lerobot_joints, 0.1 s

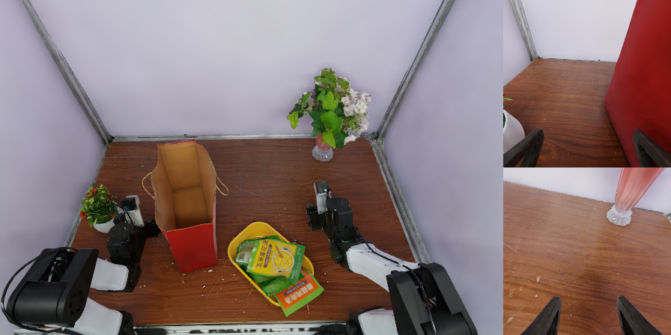R joints 12 77 25 23 7 -5, 364 -244 99, 86 7 -51, 16 -98 13, 58. L joints -1 88 10 66 -4 -4, 357 304 97, 97 3 -24, 4 -100 5, 93. Camera -105 -29 886, 62 0 -78, -1 -100 -1
{"right_j1.pos": 12.4, "right_j2.pos": 77.0, "right_j3.pos": 24.9, "right_j4.pos": 23.3, "right_j5.pos": 6.7, "right_j6.pos": -5.0, "right_grip.pos": 62, "left_j1.pos": -1.5, "left_j2.pos": 88.2, "left_j3.pos": 9.8, "left_j4.pos": 65.6, "left_j5.pos": -4.2, "left_j6.pos": -3.5, "left_grip.pos": 100}

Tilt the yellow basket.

{"right_j1.pos": 15.8, "right_j2.pos": 77.3, "right_j3.pos": 34.6, "right_j4.pos": 1.2, "right_j5.pos": 3.6, "right_j6.pos": -6.8, "right_grip.pos": 47, "left_j1.pos": -1.5, "left_j2.pos": 88.2, "left_j3.pos": 9.8, "left_j4.pos": 65.6, "left_j5.pos": -4.2, "left_j6.pos": -3.5, "left_grip.pos": 100}
